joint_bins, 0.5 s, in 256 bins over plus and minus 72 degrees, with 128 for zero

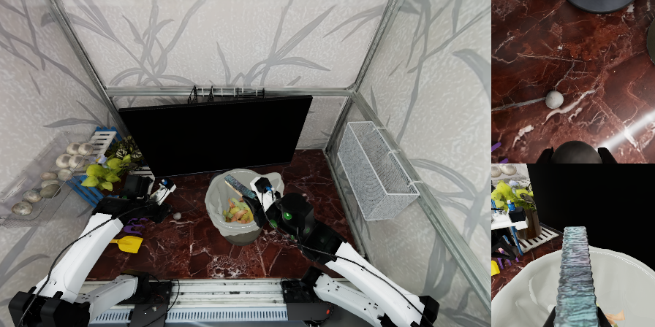R joints 47 46 50 -18 0 0, 212 -78 341, 67 71 -23, 73 -69 0, 23. L joints -9 63 56 -55 11 20, 253 233 184, 43 -26 -86, -52 -85 -1, 33. Camera -122 -65 894, 65 -1 -76, -1 -100 0

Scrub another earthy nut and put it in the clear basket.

128 128 128 128 128 128 0 104 131 165 121 129 117 0
